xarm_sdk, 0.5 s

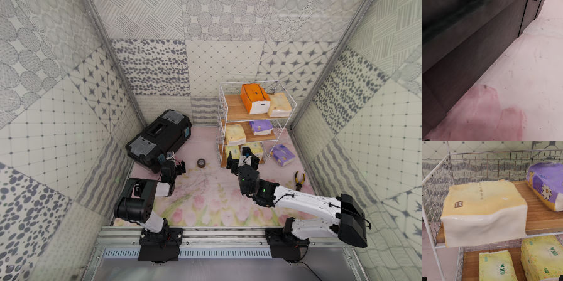R 298 -72 280, 99 1 -13, 1 -100 0, 93. L 378 289 62, 88 6 -47, 9 -100 3, 93. Camera -119 76 892, 63 -1 -77, 0 -100 1
right.set_servo_cartesian([298.2, -72.0, 279.6, 179.0, -82.3, 1.5])
right.set_gripper_position(850)
left.set_servo_cartesian([377.8, 289.4, 61.9, 176.1, -61.7, 8.6])
left.set_gripper_position(850)

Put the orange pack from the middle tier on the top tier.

right.set_servo_cartesian([329.3, -60.8, 285.2, 177.7, -84.4, 10.9])
left.set_servo_cartesian([377.8, 289.4, 61.9, 176.1, -61.8, 8.6])
